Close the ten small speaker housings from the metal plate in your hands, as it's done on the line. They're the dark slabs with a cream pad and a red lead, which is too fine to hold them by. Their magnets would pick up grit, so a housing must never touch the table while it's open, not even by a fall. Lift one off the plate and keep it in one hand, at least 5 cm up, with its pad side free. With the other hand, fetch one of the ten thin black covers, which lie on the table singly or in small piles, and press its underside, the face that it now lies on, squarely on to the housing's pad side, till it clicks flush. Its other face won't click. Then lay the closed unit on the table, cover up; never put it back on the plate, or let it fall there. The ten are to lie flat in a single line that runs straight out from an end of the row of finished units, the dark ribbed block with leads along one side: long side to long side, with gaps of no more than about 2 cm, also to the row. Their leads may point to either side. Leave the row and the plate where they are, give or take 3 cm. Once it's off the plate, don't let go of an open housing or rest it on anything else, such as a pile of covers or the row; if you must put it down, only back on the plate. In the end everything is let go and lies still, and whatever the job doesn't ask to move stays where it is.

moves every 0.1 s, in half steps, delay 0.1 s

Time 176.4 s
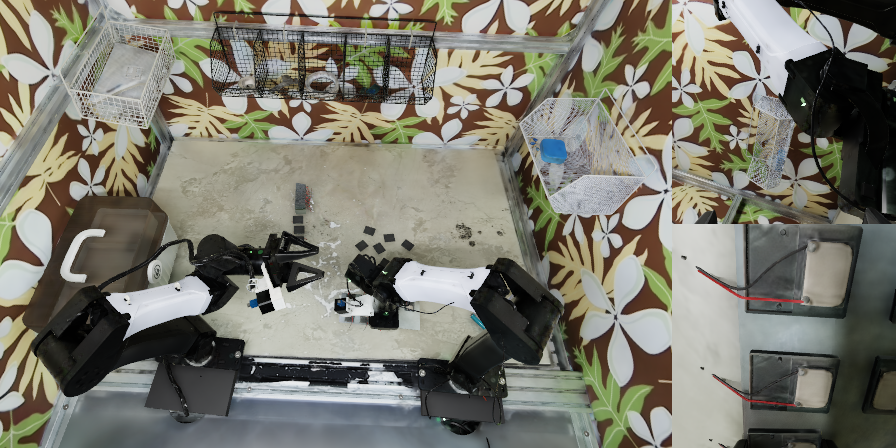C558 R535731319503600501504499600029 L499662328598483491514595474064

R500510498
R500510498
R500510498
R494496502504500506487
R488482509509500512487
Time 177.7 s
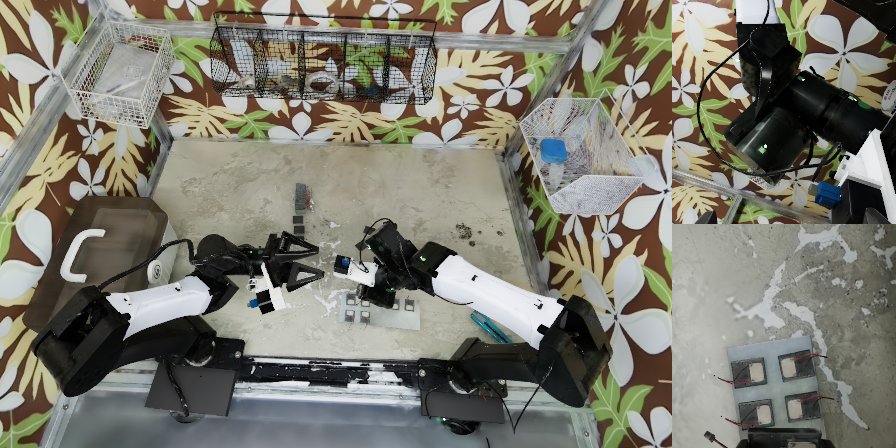C558 R521702328455588512527500596028 L499662328598483491514595474064

R458324498491512609490
R467316486495502610490
R477320471501490604490
R482324459507480596490
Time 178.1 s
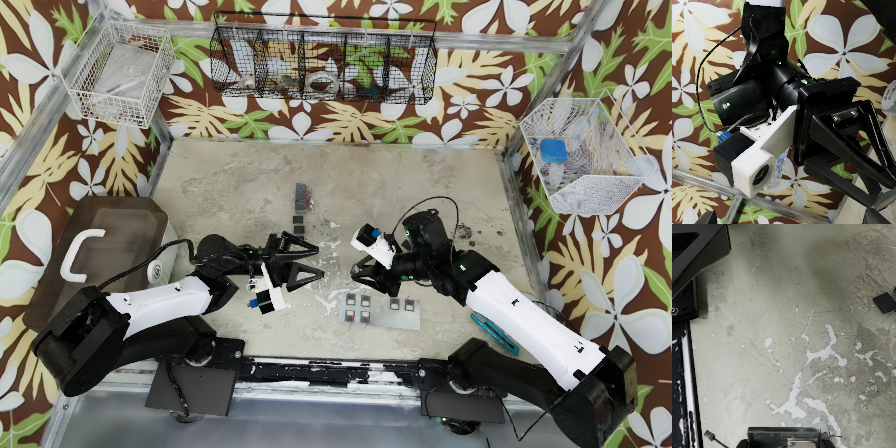C558 R516679330419556517533520592028 L499662328598483491514595474064

R466368462509478570490
R453408472508480548490
R453444486507488528490
R462464494507494518490
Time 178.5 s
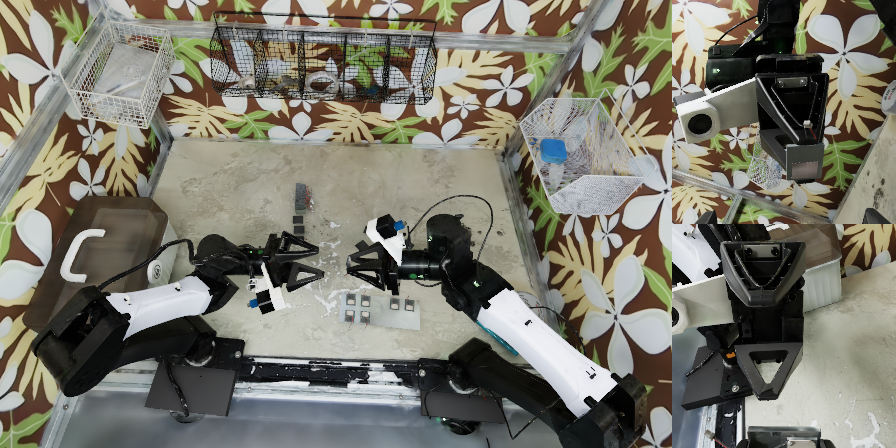C558 R511663326404526511518527595028 L499662328598483491514595474064

R480472501507500512490
R494470502508504510490
R500472504510506509490
R502476504508504508490
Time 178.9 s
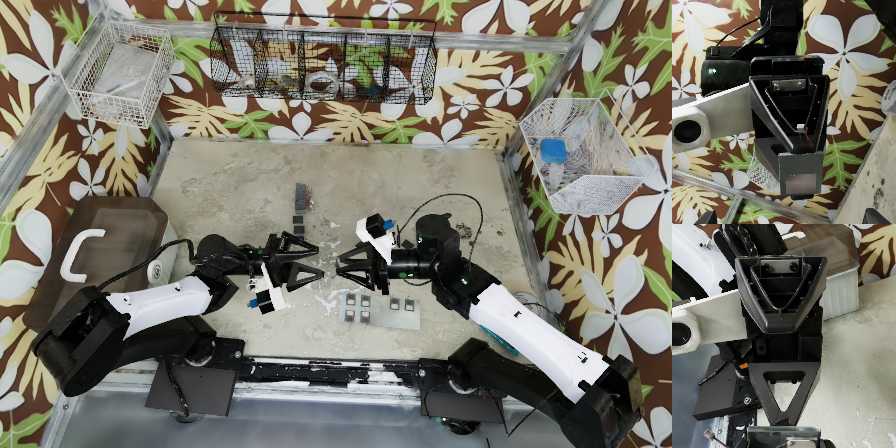C558 R507663325403523507514528595028 L499662328598483491514595474064

R504478502508504506490
R504480502508504506490
R504482502506504504490
R504484502506502504490
